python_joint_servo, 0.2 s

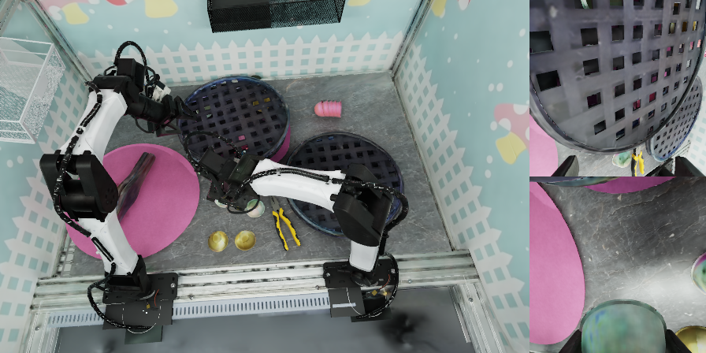R joints 61 103 80 -44 2 77, 212 59 107, 22 31 -93, -26 -90 -36, 57. L joints -6 113 105 -66 36 -21, 423 166 181, 17 -60 -78, 13 -77 62, 69. Camera -139 -50 899, 46 -1 -89, -6 -100 -2
right.servo_j([1.070, 1.797, 1.388, -0.771, 0.030, 1.345])
right.gripper.move(0.057)
left.servo_j([-0.107, 1.972, 1.831, -1.144, 0.622, -0.367])
left.gripper.move(0.069)

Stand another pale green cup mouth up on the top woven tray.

right.servo_j([0.994, 1.534, 1.067, -0.181, -0.026, 1.114])
right.gripper.move(0.045)
left.servo_j([-0.069, 1.855, 1.594, -1.137, 1.080, -0.536])
left.gripper.move(0.079)
